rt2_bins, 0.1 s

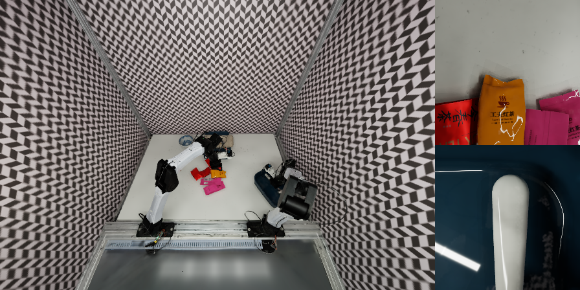R 264 -411 31, 22 10 -97, 48 -87 2, 11. L 343 -58 131, -7 -41 -91, -99 -11 12, 66. Camera -112 -53 899, 63 1 -78, 0 -100 -1

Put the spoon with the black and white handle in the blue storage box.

0 128 128 128 128 128 128 255 128 125 124 132 124 124 69
